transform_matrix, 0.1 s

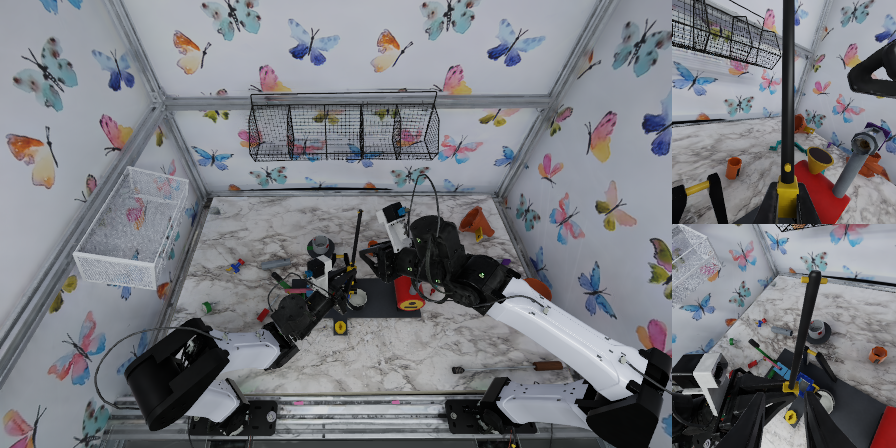R 271 -15 311, 56 66 -50, 57 -75 -34, 33. L 276 26 219, 73 -68 9, -67 -68 28, 13. Camera -114 60 881, 63 0 -77, -1 -100 0
right matrix: 0.596 0.571 0.564 0.271 0.094 -0.748 0.657 -0.015 0.798 -0.338 -0.499 0.311; gripper: 0.033
left matrix: 0.127 -0.674 0.728 0.276 0.267 -0.683 -0.680 0.026 0.955 0.281 0.093 0.219; gripper: 0.013

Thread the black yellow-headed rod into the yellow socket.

right matrix: 0.595 0.571 0.565 0.271 0.094 -0.748 0.657 -0.015 0.798 -0.338 -0.499 0.311
left matrix: 0.075 -0.700 0.710 0.268 0.325 -0.656 -0.681 0.027 0.943 0.281 0.178 0.239; gripper: 0.000
